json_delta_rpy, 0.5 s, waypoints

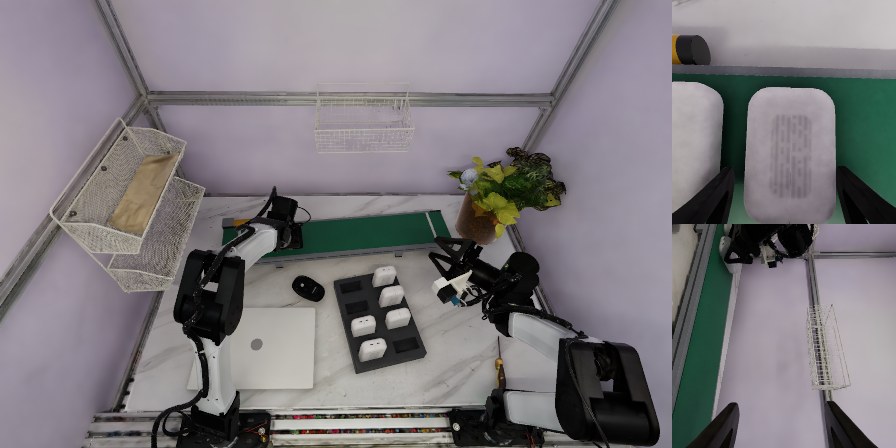R 344 -192 229, 63 78 -1, 1 0 100, 61. L 487 212 79, 53 8 -84, 12 -99 -2, 71. Camera -119 70 887, 64 -2 -77, -2 -100 1

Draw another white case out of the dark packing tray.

{"right": {"position": {"x": 0.1, "y": 0.1, "z": 0.0}, "grip": 0.64}, "left": {"position": {"x": -93.6, "y": -62.6, "z": 84.2}, "rotation": {"roll": 0.2, "pitch": 4.3, "yaw": -29.0}, "grip": 0.51}}
